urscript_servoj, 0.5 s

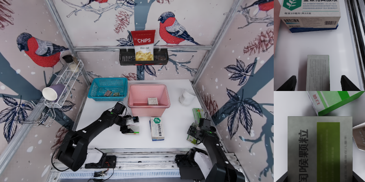R joints -20 49 19 -34 6 12, 173 -383 30, 36 -23 -90, -54 -84 0, 72. L joints -26 77 46 -38 36 58, 200 92 107, -2 -65 -76, -100 3 1, 67. Camera -122 61 886, 65 0 -76, -1 -100 0
servoj([-0.3439, 0.8522, 0.3258, -0.5963, 0.1088, 0.2051]) # right
rq_move(43) # right
servoj([-0.4543, 1.3440, 0.7988, -0.6582, 0.6359, 1.0052]) # left
rq_move(58) # left

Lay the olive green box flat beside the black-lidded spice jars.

servoj([-0.3432, 0.8513, 0.3253, -0.5960, 0.1088, 0.2051]) # right
rq_move(0) # right
servoj([-0.4490, 1.3920, 0.7331, -0.5311, 0.6422, 1.0210]) # left
rq_move(60) # left
